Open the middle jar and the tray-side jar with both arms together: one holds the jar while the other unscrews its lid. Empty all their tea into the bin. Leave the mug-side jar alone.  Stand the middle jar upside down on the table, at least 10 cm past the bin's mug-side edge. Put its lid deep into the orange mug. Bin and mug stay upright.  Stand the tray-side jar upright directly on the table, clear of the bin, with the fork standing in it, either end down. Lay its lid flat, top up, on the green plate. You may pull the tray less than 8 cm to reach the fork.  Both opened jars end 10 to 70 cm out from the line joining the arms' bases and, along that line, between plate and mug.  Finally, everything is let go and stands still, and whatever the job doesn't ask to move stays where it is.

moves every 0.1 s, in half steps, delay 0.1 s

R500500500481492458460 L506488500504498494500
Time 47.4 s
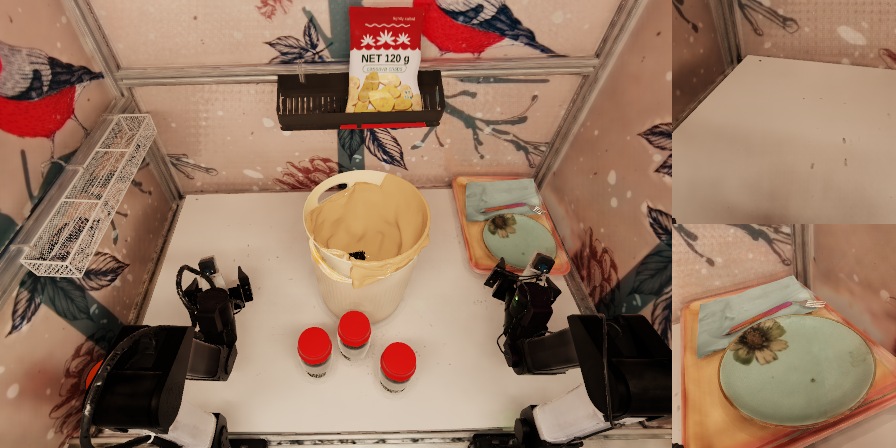C550 R607690370541520589590508457094 L426692373472525593596504528094

R500500500462482416460 L511476500509498490500
R500500500446476382465 L516458498515494483500
R500500500438472366485 L518440497521492477500
R500500500434470356492 L519430494525490471500
R500500500432470353500 L517426495527488465500
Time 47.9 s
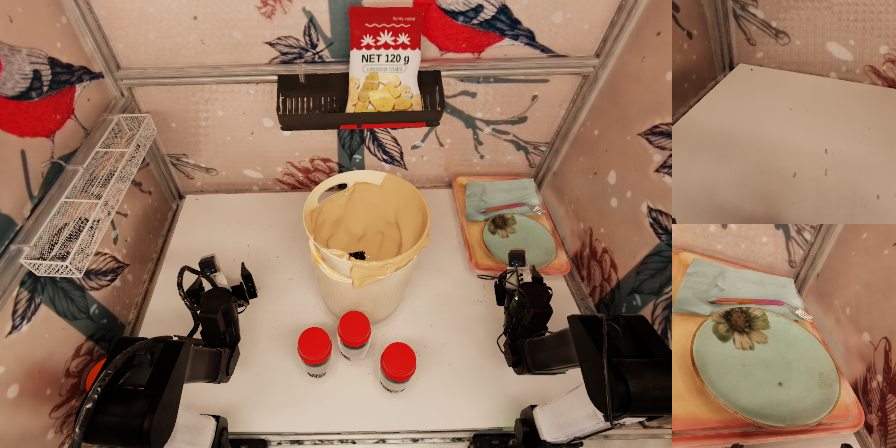C550 R607690370541519589579444476041 L430686372474520594596493528094

R499504503444472391500 L517426493526486464500
R497508508454474432500 L516426491527486461500
R494510513456476466500 L513426488527488461500
R491506521458474482500 L511428485525488460500
R490514523454474493500 L510430481525488460500
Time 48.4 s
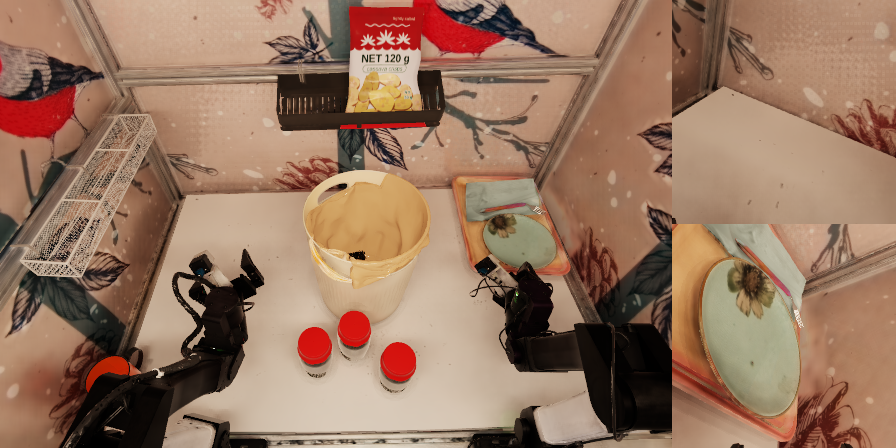C550 R606690372537528589547412508041 L435673370473510596590468529094

R485532517447472497500 L511430478525490460500
R484544513444472499500 L507434475524490458500
R481544507442472500500 L505436474522490459500
R483540507444472501500 L504436473522492459500
R483540507444472501500 L501438471522492459500
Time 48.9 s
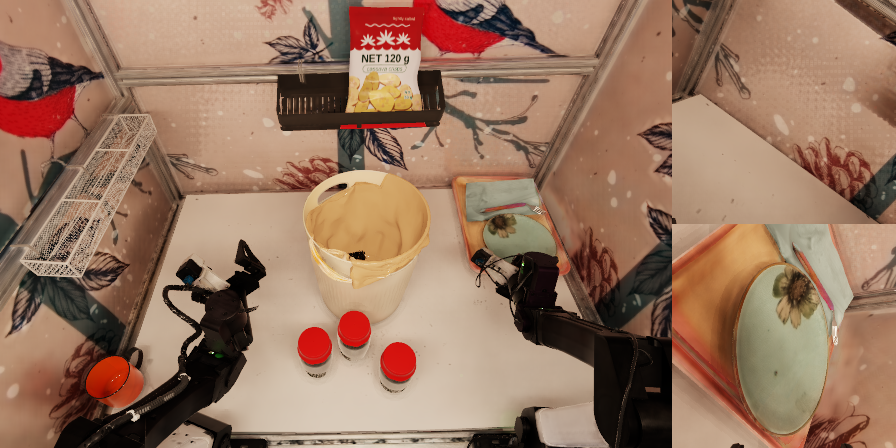C550 R605692377525551582541418539041 L439660365472501596579443524094

R484546502442472501500 L503444469520494460500
R482548499441472502500 L507448469520496460500
R484544498441472504500 L513454469520500458500
R486540497443474503500 L518458469518502458500
R486540493443474503500 L522464470518504458500
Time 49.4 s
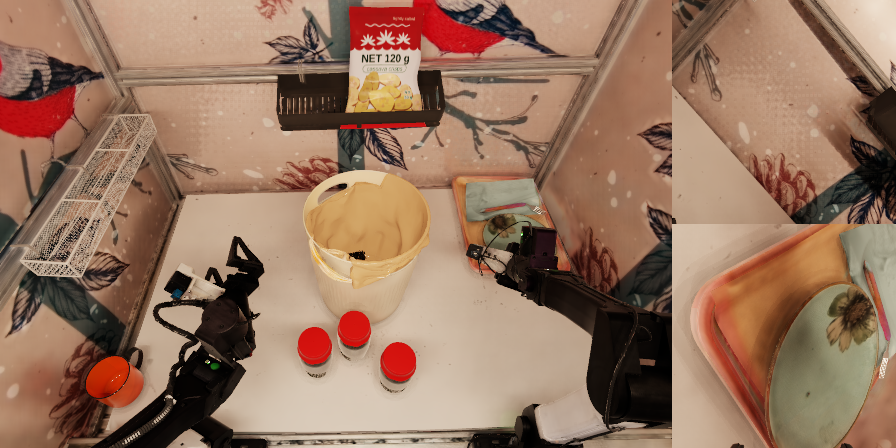C550 R603697381514574565533434568041 L443652358473495596563423514094

R485540489441472504500 L527468470516506459500
R485538489441472504500 L527472470515508457500
R484536487441474504500 L526474468513508458500
R484536483441474504500 L523476467513508456500
R483536479439474505500 L522478468511508457500
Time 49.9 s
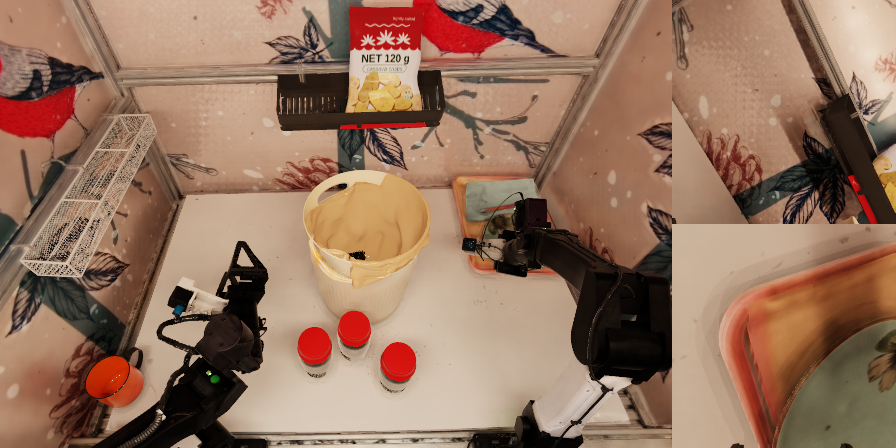C550 R602702386507590542521457588041 L451648352480492598542409501094

R480536478439474505500 L520482468509508458500
R480536476442474506500 L517484467509510458500
R481542469448478506500 L517486467506510457500
R480546465455480507500 L515488468506510457500
R481552462465486505500 L513492469504510457500
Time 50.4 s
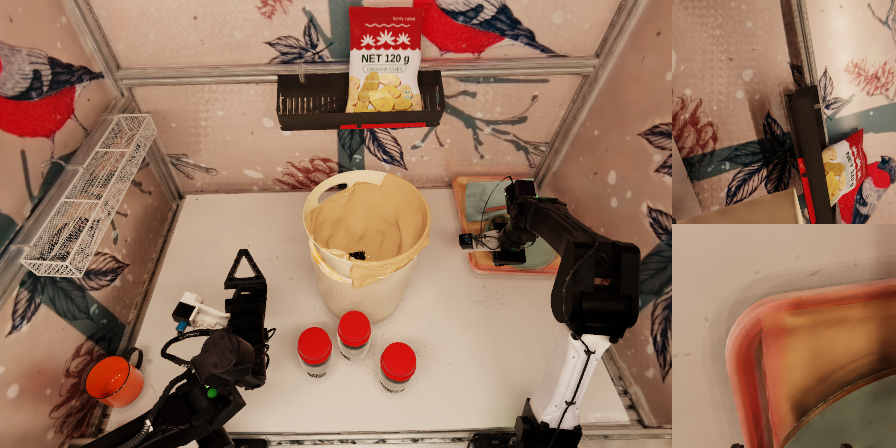C550 R602708388504598518510481598041 L456644345488490599515402491094

R483554468476490505500 L513496469503510460500
R483544474484494504500 L511496468503510458500
R485538478487494505500 L508498467501510459500
R486530480489496504460 L505500470501510459500
R486524482489496504460 L503500471499508460500
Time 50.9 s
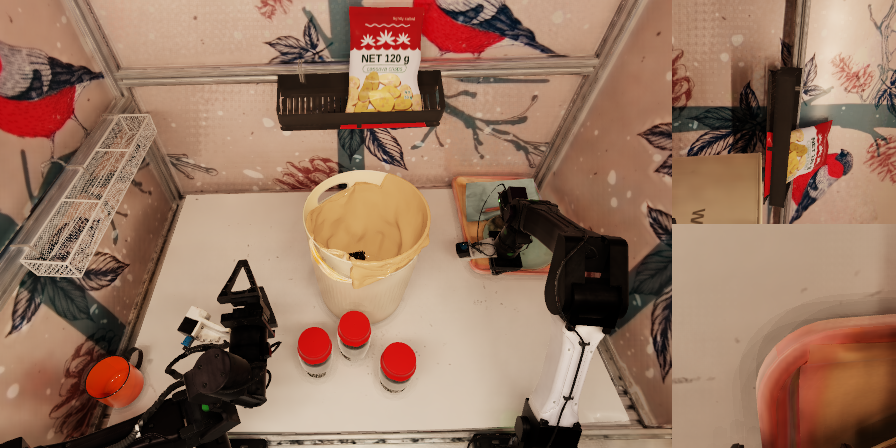C550 R601714386503599513508487599018 L461642338496490599489401489094

R486520480489496504482 L501504476499506464500
R486518482489496504500 L500504478498506468500
R484518472489496504500 L497504486499504477500
R481518462489496504500 L496502491500502483500
R477516447489496504500 L496502495498500490500
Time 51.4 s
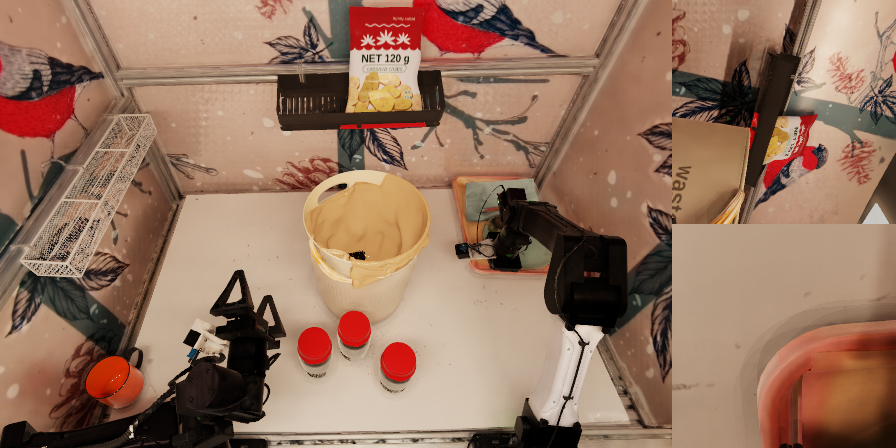C550 R601715385503599512508487599000 L462642335499490600470405490094

R472510436491496504500 L497502497498500494500
R472510436487498505500 L497502499
R475510437487498505500
R480504450491500504500
R482490460
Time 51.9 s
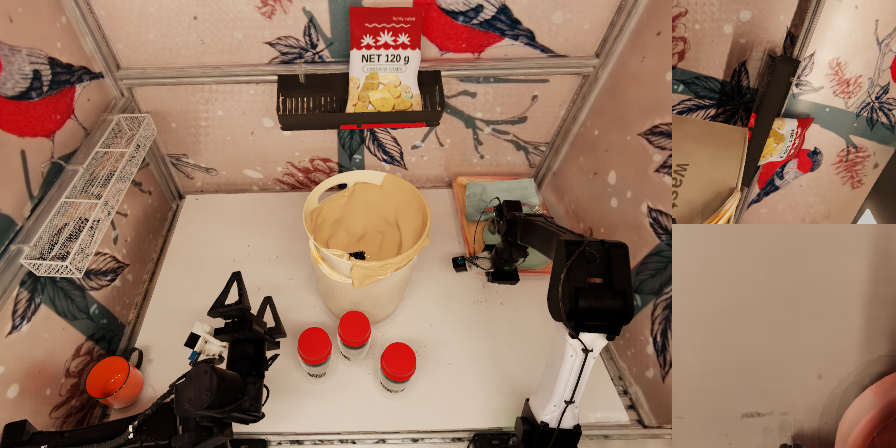C550 R598719376502600507506493600000 L462643334498491600468406491094

R483478474
R486476480
R487480479
R489482478
R487482479 L498496501
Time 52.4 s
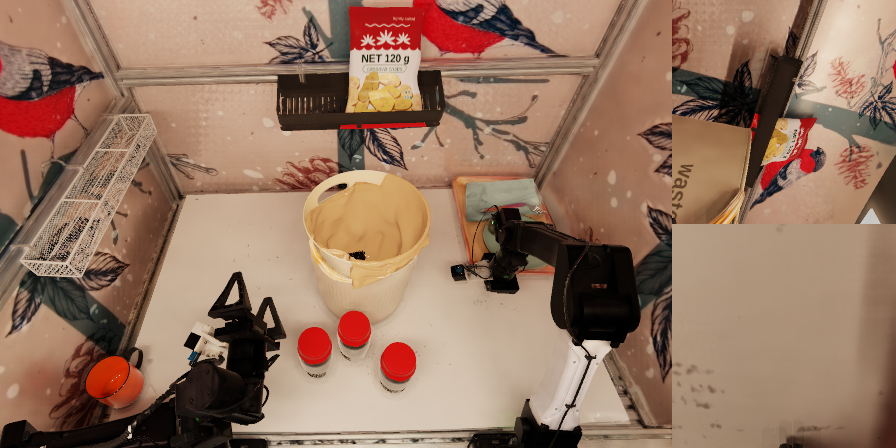C550 R596718371502600507506493600000 L462643334499491600469405491094

R489482483 L498496501
R491482488 L500496500
R493482492 L502496499
R493482494501502504540 L500496500
R493482494501502504540
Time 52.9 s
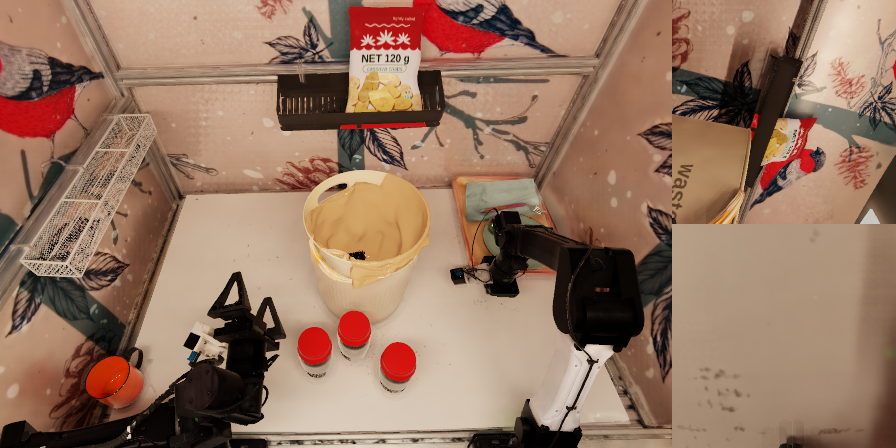C550 R595718370502600507506492600014 L461643334499491600468406491094

R493482494501502504526
R493482494
R493484494
R494492491
R496500491
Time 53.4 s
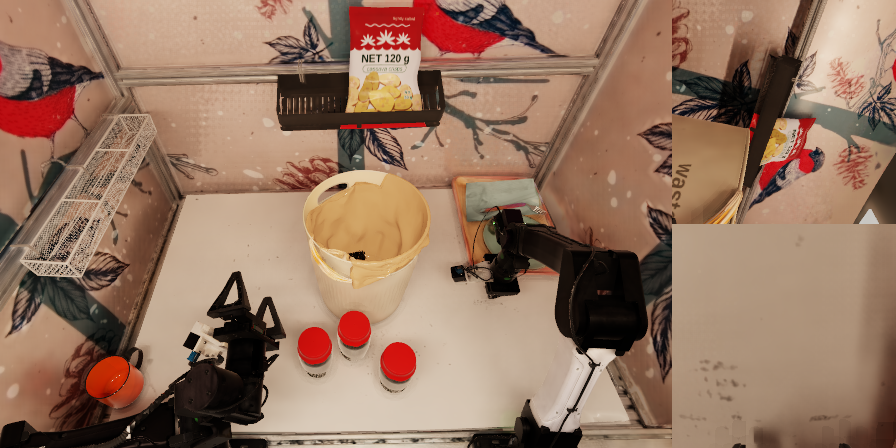C550 R595716370501600510507490599039 L461643334499491600468406491094

R499502492
R498502494
hold
hold
R500492500
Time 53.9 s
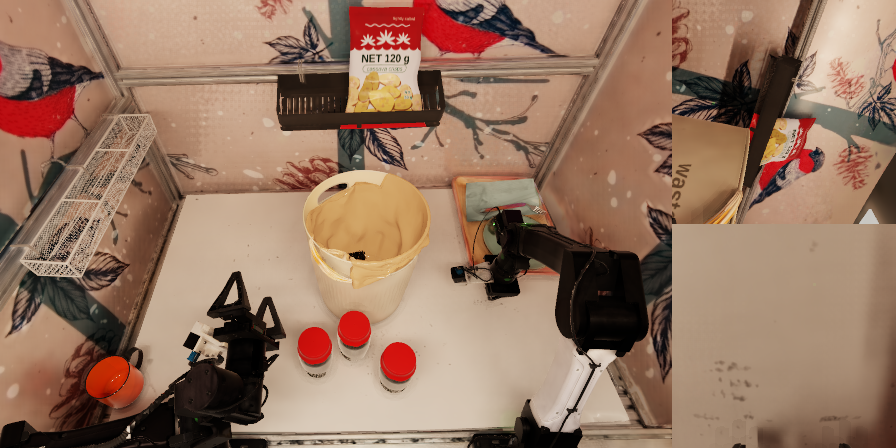C550 R594716369500600508507492599039 L461643334499491600468406491094

R501482502
R499452498501498497500
R498422501503496497500
R487398490507486495509
R479394474509476490509
R466408442506464487516
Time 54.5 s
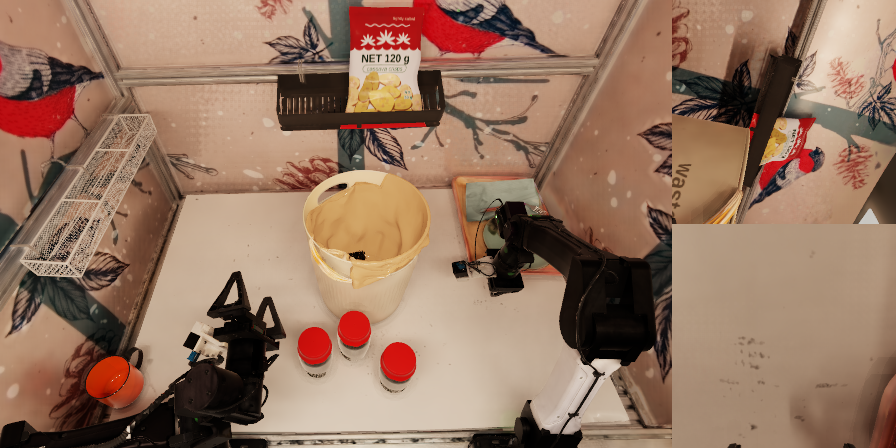C550 R592703367500599511502489599047 L461643334499491600468406491094

R461422425503454481512
R461434414500450478518
R463440413499450477512
R467440418501450476517
R469440418503450475511
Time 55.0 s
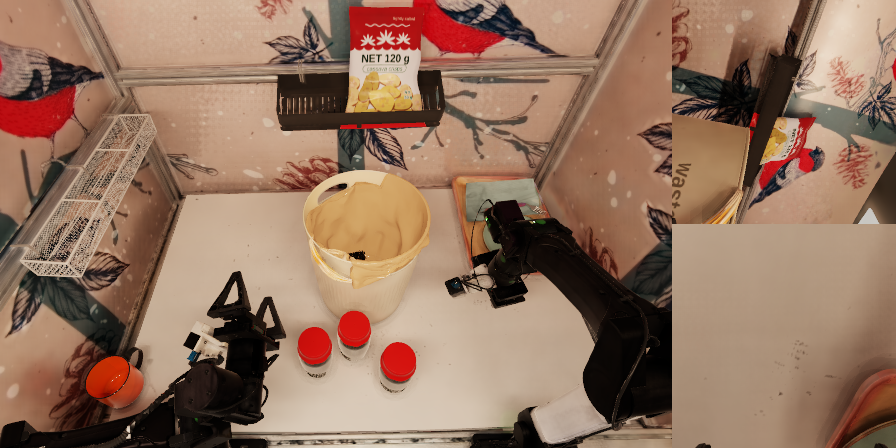C550 R580687352504598517471484594075 L462643334499491600468406491094

R465440419502450473516
R463442422502452473510
R454458439500458474508
R450466455503464475500
R451470474507472480500
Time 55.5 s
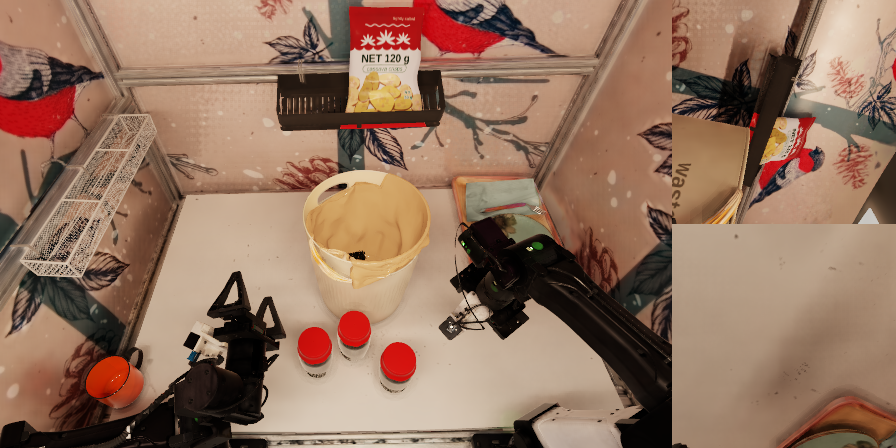C550 R566677336507597521438488578092 L461643334499491600468406491094

R445472485509478484500
R441474491510480483500
R431478493510480483500
R453488501507488486500
R452488504509490486500
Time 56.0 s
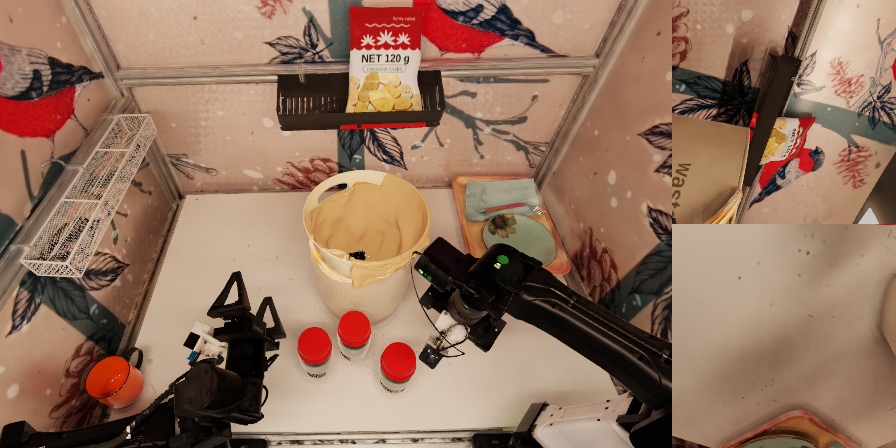C550 R551673329509596525423491563092 L461643334499491600468406491094

R445484503510486487500
R424480498512478487500
R445486503511486489500
R447488506510486487500
R441488509510484487500
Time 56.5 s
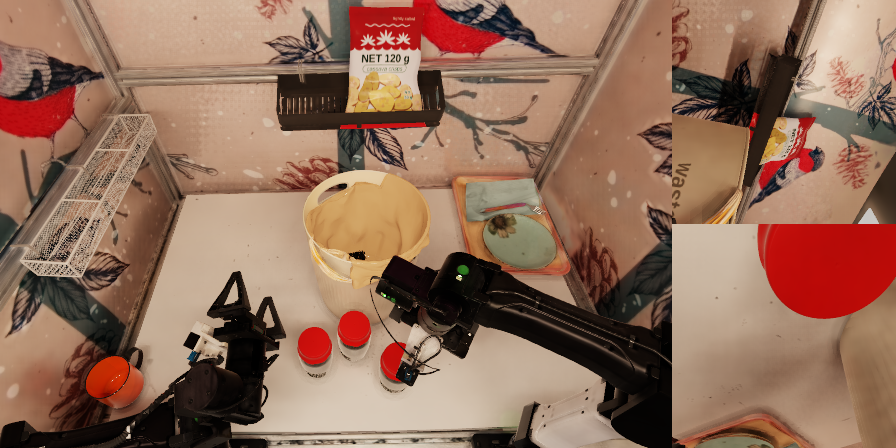C550 R540671326510595529415493553092 L461643334499491600468406491094

R421486508512478487500
R411492514510478487500
R415496525510482487500
R416500533510482487500
R445500529511488489500
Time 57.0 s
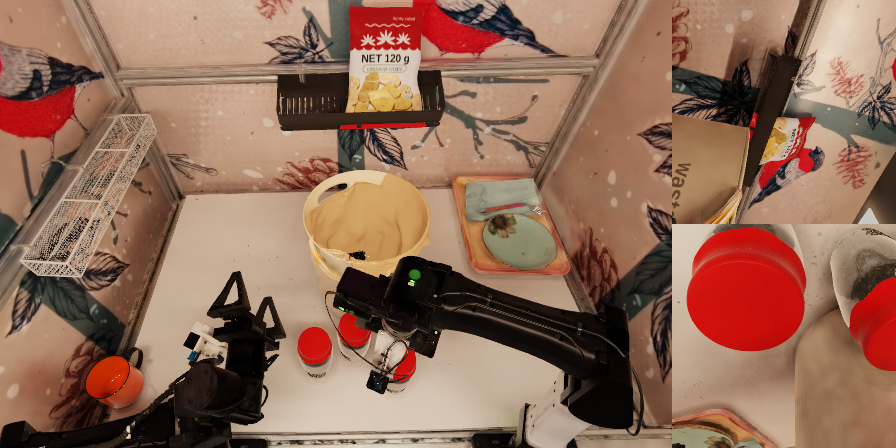C550 R522670326510594533409495541092 L461643334499491600468406491094

R451502528509486490500
R455500529509486490500
R450500531509486490500
R453506527509488490500
R465508525506488489500
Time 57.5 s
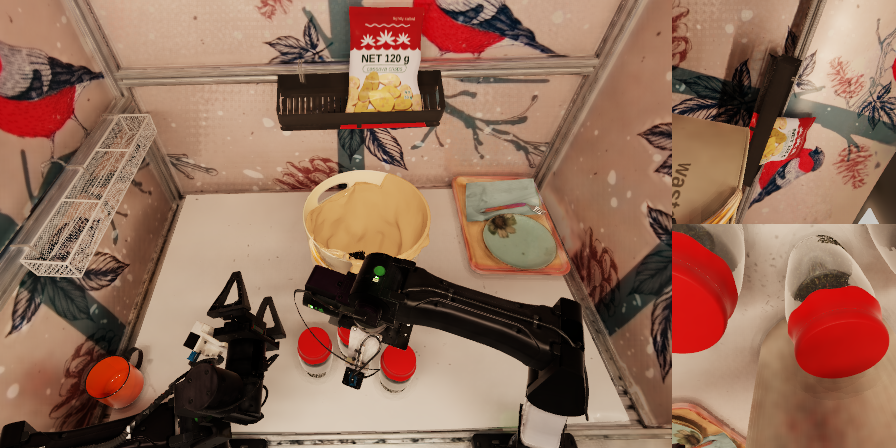C550 R512670329509593535406496534092 L461643334499491600468406491094

R473506524506490489500
R477502522507492491500
R478504522507492491500
R480506519507492491500
R480508519507492491500
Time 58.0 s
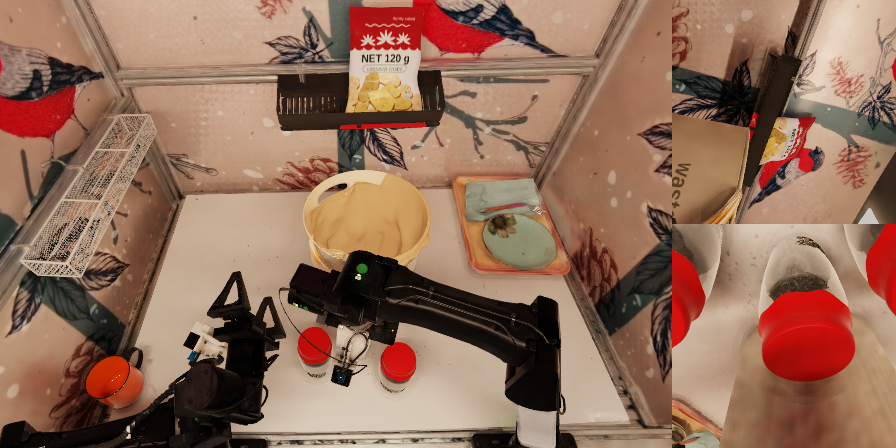C550 R508670331509593536405497531092 L461643334499491600468406491094

R478508520507492491500
R484506519507494491500
R490506517507496491500
R495506515505496491500
R495506515506496493500
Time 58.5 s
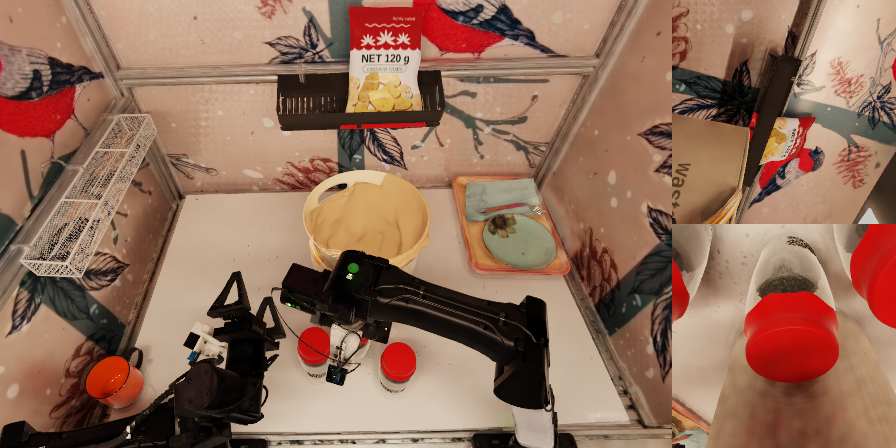C550 R506670331509593536404498529092 L461643334499491600468406491094

R493506516506496493500
R493506516506496493500
R494506513506498493500
R497504510505498496500
R500500504
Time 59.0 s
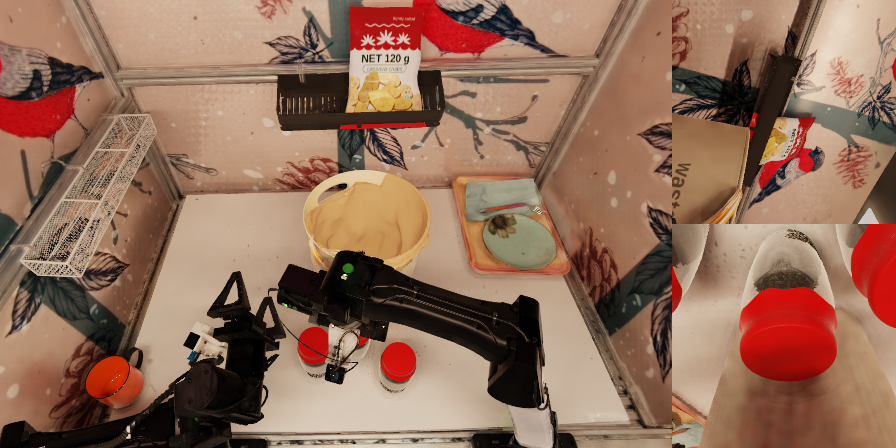C550 R505671333512592538404501528092 L461643334499491600468406491094

hold
hold
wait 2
R497508499494504502500
R497518499491508504500
R496530500485512506500
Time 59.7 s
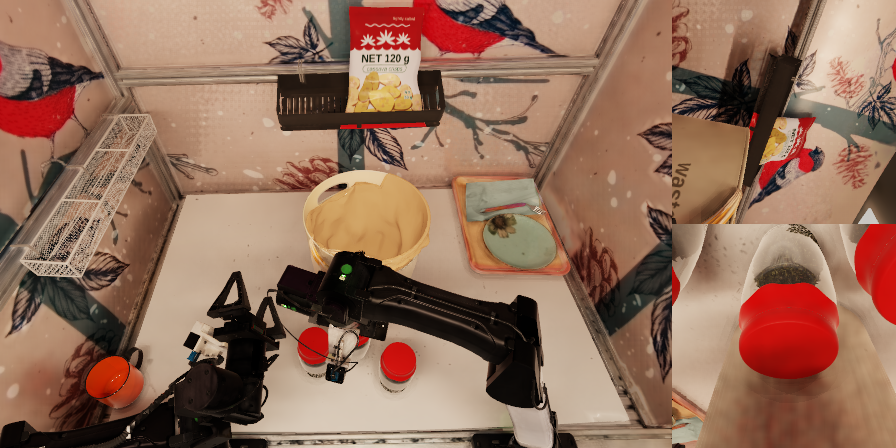C550 R505671333512591539404501528092 L461643334499491600468406491094

R495544498481518507500
R494554500480520508500
R497562503480522508500
R498564505481518507495
R498564505486514508495
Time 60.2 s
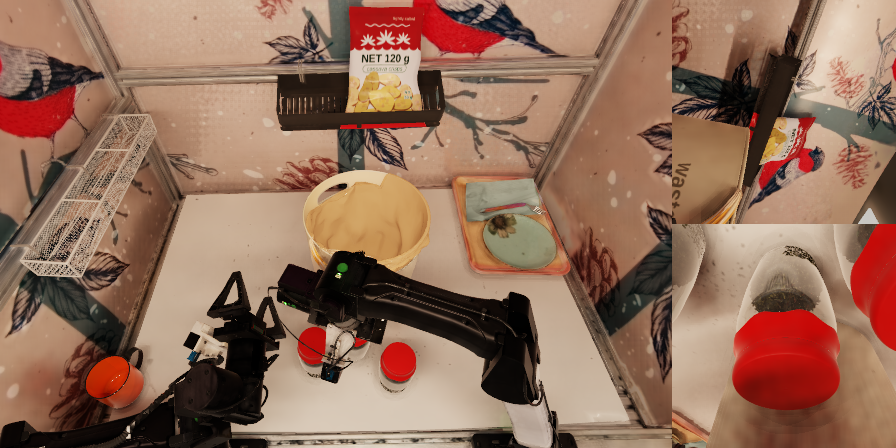C550 R505678333512594530406501534091 L461643334499491600468406491094

R499560507490510506494
R497556510491508506500
R496540510494506507500
R496532510496506506500
R498524505496506506494
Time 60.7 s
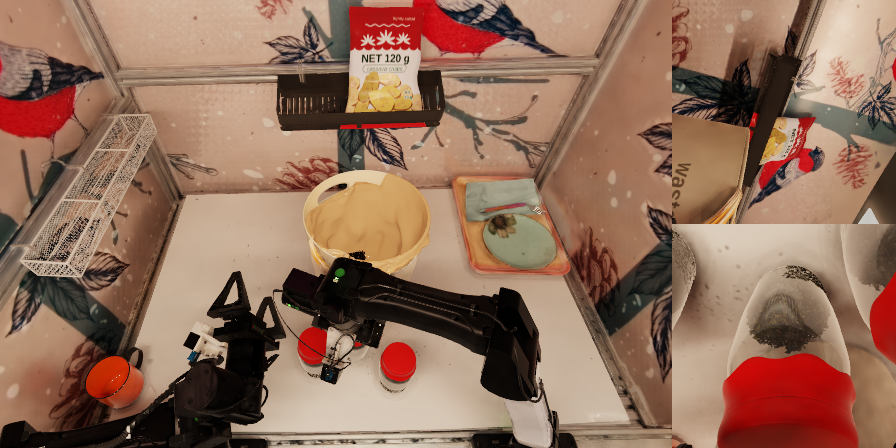C550 R505686334512595528407501537086 L461643334499491600468406491094

R501518502495504504494
R503514501495504504500
R503512501495504504500
R504510500494504502500
R504508500494504502500
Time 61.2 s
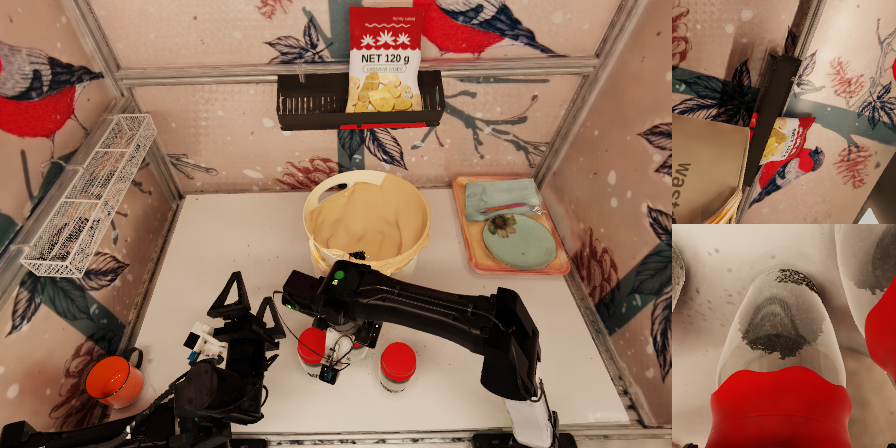C550 R504688335512595528407501537081 L461643334499491600468406491094

R504506500494504502491
R502504499496502501491
R501502497498502501482
R499500498499502503482
R500500500500500500482
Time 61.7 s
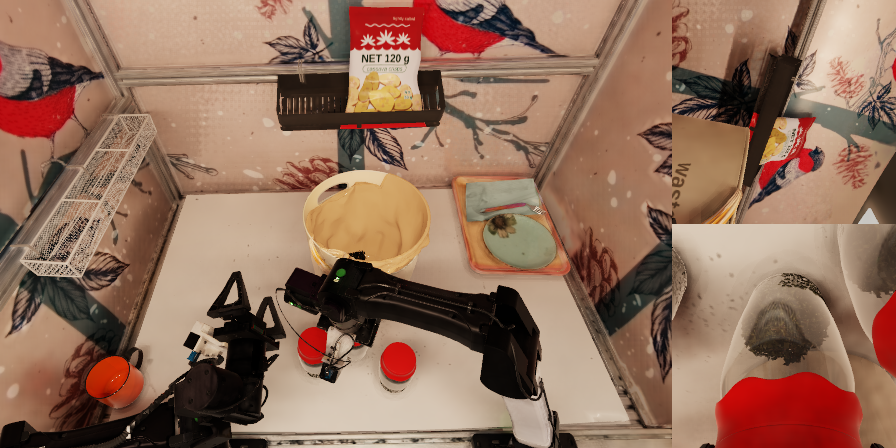C550 R505689335512596526408501538064 L461643334499491600468406491094

R500500500500500500482
R500500500500500500491
R500498500500500500491
R505474491507500506491
R513450484513500512490
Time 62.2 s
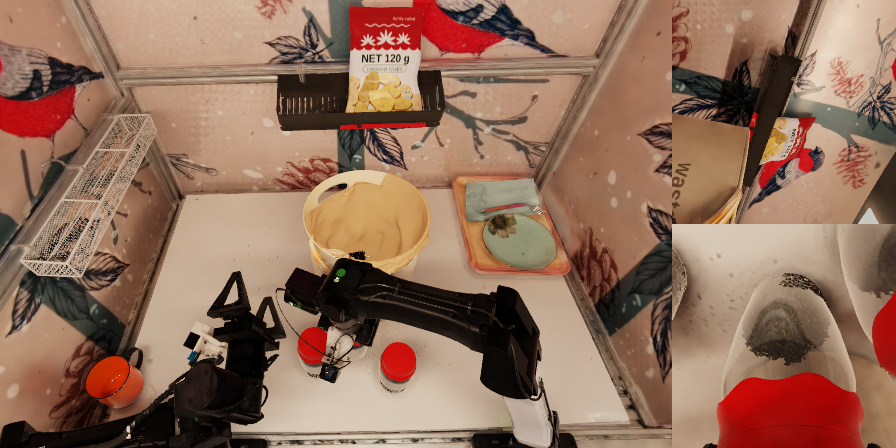C550 R505689335511596526408501538064 L461643334499491600468406491094

R521424477520500518490
R520398475526500522490
R513390478529500525490
R515394479533500523490
R524404480534502521490
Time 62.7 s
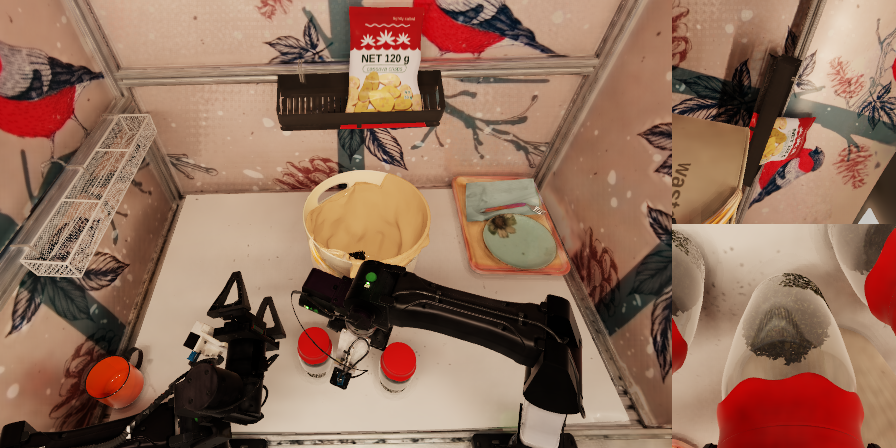C550 R509674329499594535408485538064 L461643334499491600468406491094

R527410481534504521490
R525404481534504525490
R525400481533504530490
R521416487530504527490
R520422490521504530490
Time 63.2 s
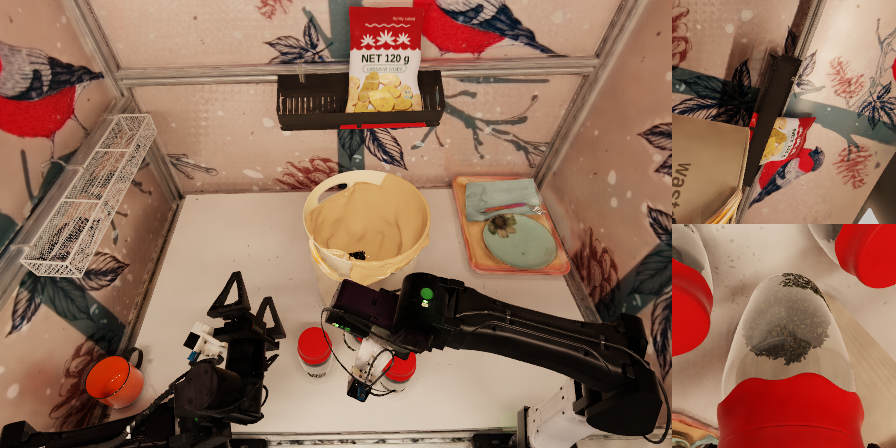C550 R515659322486587548412467533064 L461643334499491600468406491094

R517424493512502536490
R513426495500500543490
R510424494490496551490
R505430491483494554490
R501434491478490554490
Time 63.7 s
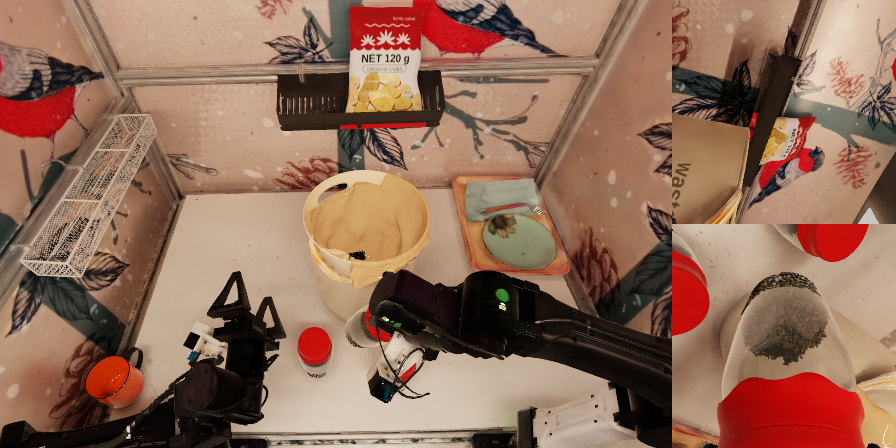C550 R521648320467583545421450536064 L461643334499491600468406491094

R494436485477486555490
R489434483477484555490
R488430481477482556490
R487426479478482558490
R488424477479480560490
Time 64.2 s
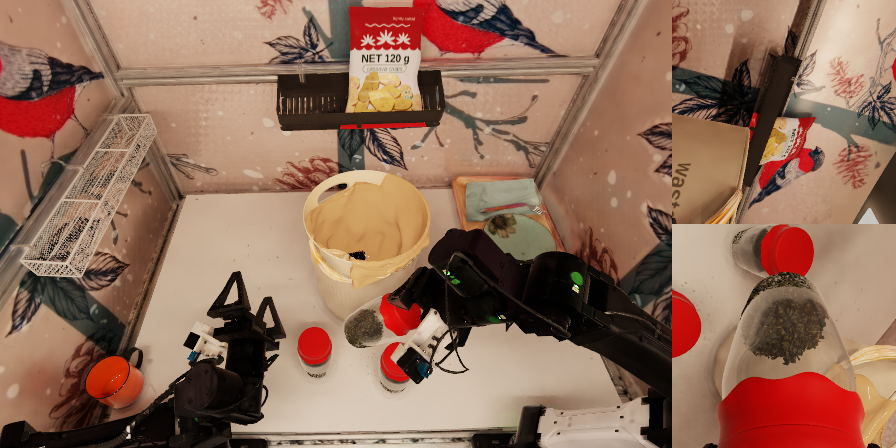C550 R525640319445578530437437545064 L461643334499491600468406491094

R488422475480480562490
R488418475480478562490
R488414475480478562490
R485416474483476559490 L519498494501508497500
R487422473485476555490 L537494490502516495500
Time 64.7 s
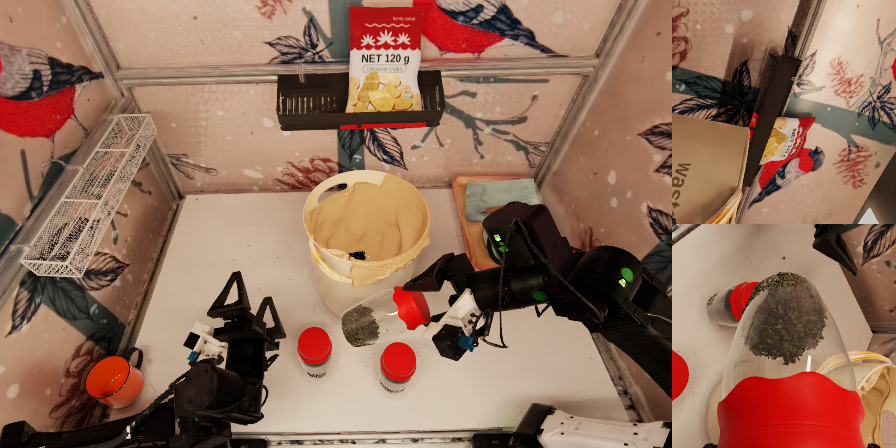C550 R528632318423561516455430556064 L462643334499491600468406491094

R487432473491480547490 L561490480505526491500
R488440477494482539490 L577488476506534489500
R486450482463506532490 L584484468507538486500
R488458487427530527490 L585480464507540484500
R488466492429532522490 L562482473504530483500
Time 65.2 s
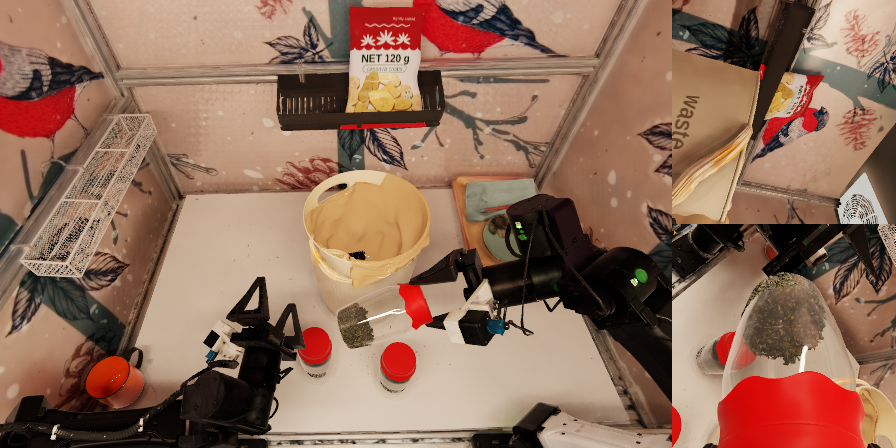C550 R528627315413549506469436570064 L476642329520488597463407497094

R491468495415542519490 L560478467503530481500
R492470497402550518490 L564474461504534479500
R492470497417542518490 L557478464503530481500
R492470497408546517490 L557478460503532480500
R492470497400552519490 L559476453502534478500
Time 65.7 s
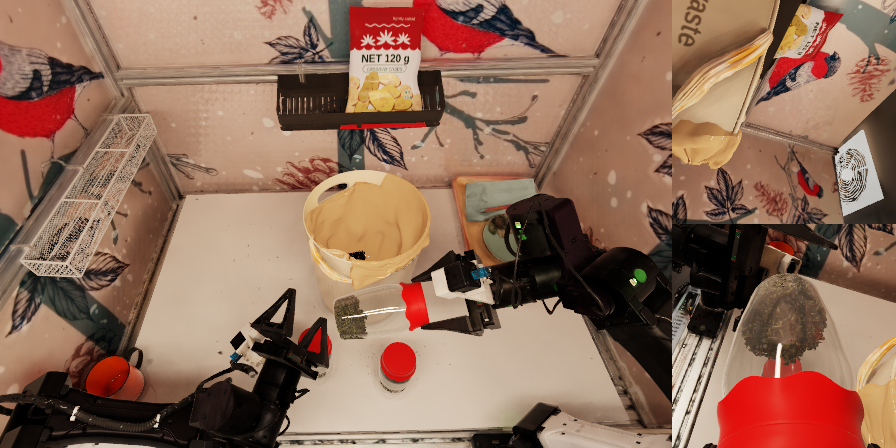C550 R527626315413548505496483599064 L488640322538485591458409502094

R493470499414544517490 L552476458500530478500
R493470499414544517490 L551478454501530480500
R493470499416544516490 L544478454499530481500
R493470499419542517490 L542480455499528481500
R493470499439532516490 L532480466500522483500
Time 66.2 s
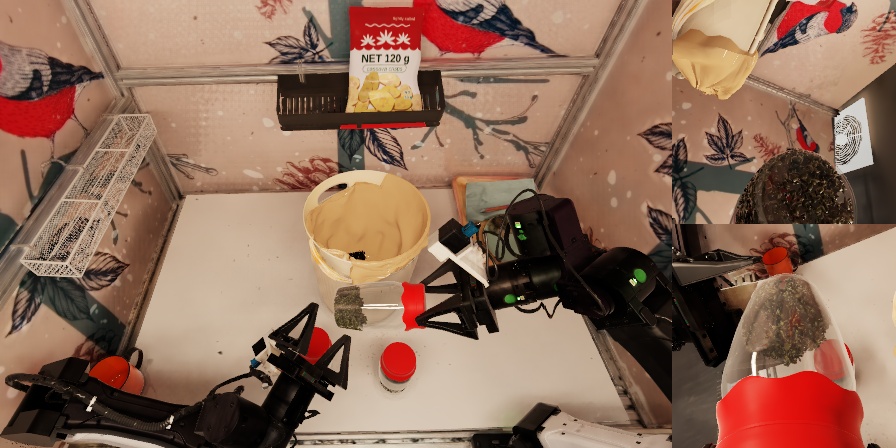C550 R527626315413548505527540588064 L497638313554481582453413511094

R493470499443530514490 L527484472499518486500
R493470499446528515490 L522484474499516486500
R493470499448528514490 L522484474499516486500
R493470499454524514490 L519484477497514488500
R494470500460522514490 L516486481497514488500
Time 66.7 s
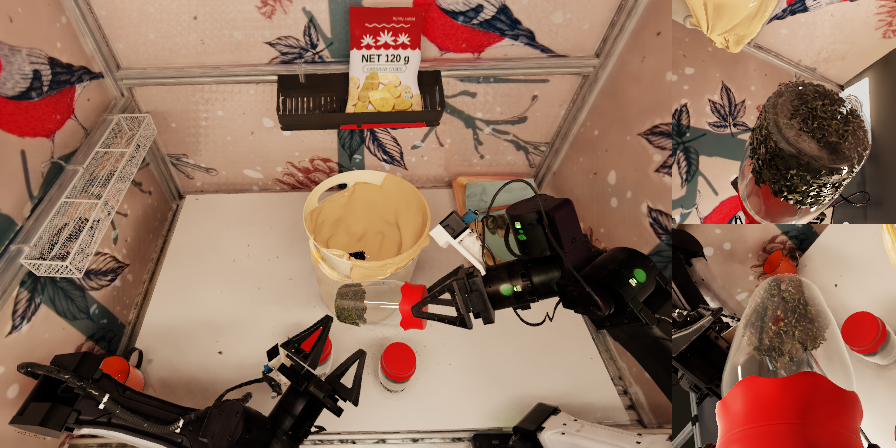C550 R527627315413548505541569560064 L502638308561478577451414514094

R494470500471516514490 L513486484497512488500
R494470500454526514490 L513490484498512490500
R494470500435536515490 L514490481499512492500
R494472500426540514490 L514492481499510492500
R494470500407550516490 L512492487497508493500
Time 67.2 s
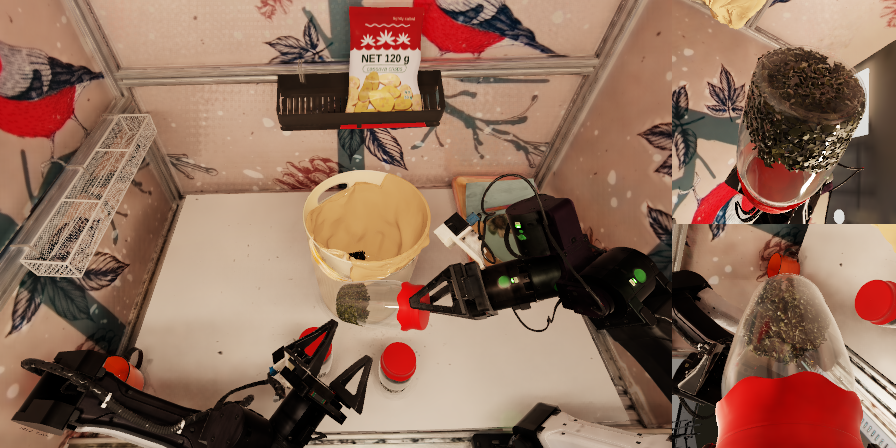C550 R527627315413548504548585522064 L504637305564477573450415517094

R494472500388558517490 L508492493497506493500
R494472500374566518490 L505490496497504493500
R494472500367570519490 L505490496498504494500
R494472500405550516490 L503490497498504494500
R494470502447530513490 L503492497498504494500
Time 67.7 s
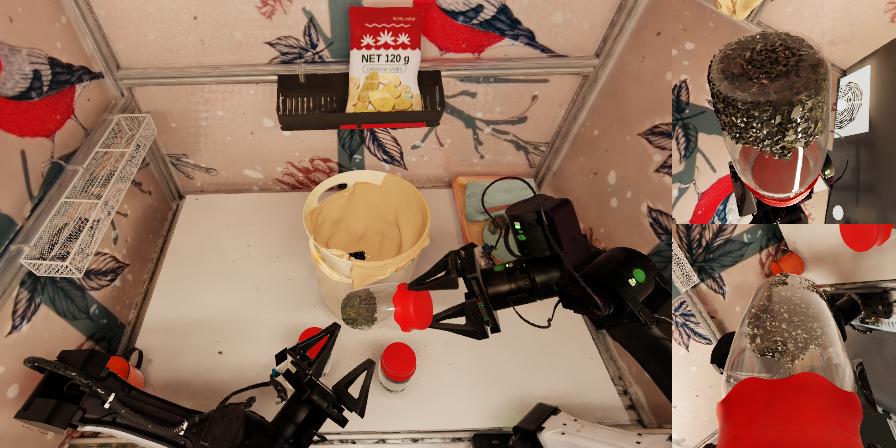C550 R527627314413548503537572441064 L505636304565476573449416518094

R494468502479514513490 L503494497
R494468502496506512490 L503498497
R494470502504502511490
R494470502508500510490
R496470501510498509490
